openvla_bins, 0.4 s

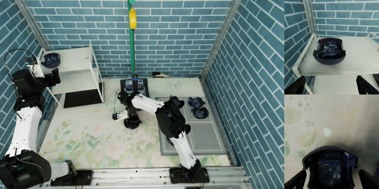R -69 170 950, -10 63 77, -18 -77 60, 91. L -474 -116 743, -16 -65 74, 99 -12 11, 89. Camera 896, 1 -62 -78

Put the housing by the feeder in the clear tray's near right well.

128 128 128 128 128 128 252 128 128 128 128 128 128 249
